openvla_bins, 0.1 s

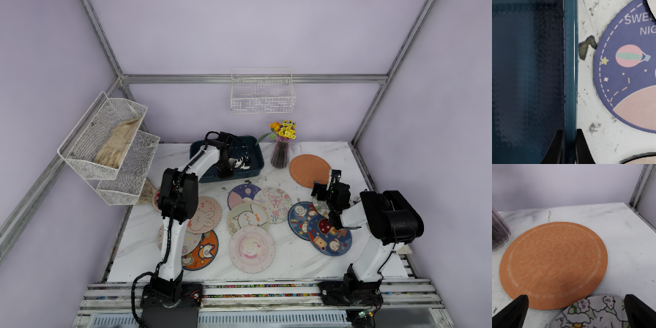R 359 89 980, 9 -46 88, 99 9 -5, 92. L -75 49 1001, 19 45 87, 18 86 -48, 9. Camera 877, 0 -64 -77

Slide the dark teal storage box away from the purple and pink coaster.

128 128 128 128 128 128 255 128 128 128 129 128 128 0
